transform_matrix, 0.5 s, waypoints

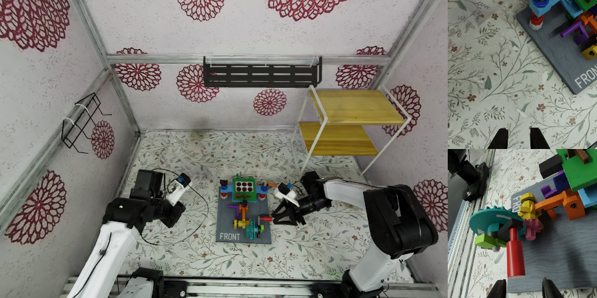R 228 -103 88, -22 87 -44, 86 -4 -51, 34. L 219 232 186, 42 -32 -85, -61 -79 0, 18. Camera -74 76 833, 65 2 -76, 2 -100 -1
right matrix: 0.459 0.860 -0.223 0.228 0.492 -0.038 0.870 -0.103 0.739 -0.509 -0.441 0.088; gripper: 0.034
left matrix: 0.671 -0.611 0.420 0.219 -0.520 -0.791 -0.321 0.232 0.529 -0.002 -0.849 0.186; gripper: 0.018

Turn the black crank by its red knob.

right matrix: 0.562 0.816 0.136 0.230 0.583 -0.507 0.635 -0.183 0.587 -0.278 -0.760 0.138
left matrix: 0.670 -0.611 0.421 0.219 -0.520 -0.792 -0.320 0.232 0.529 -0.004 -0.849 0.186; gripper: 0.017
